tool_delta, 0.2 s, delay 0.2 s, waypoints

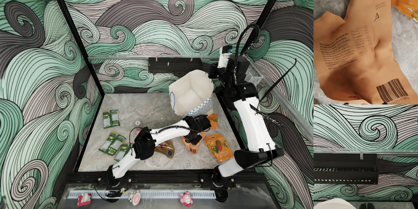R 300 364 590, -3 15 99, 100 0 3, 3. L 229 766 368, 22 96 17, 65 -2 -76, 30. Camera 887, 0 76 65, 100 0 0

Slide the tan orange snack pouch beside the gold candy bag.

R511506500498506507497 L511496492501507499501
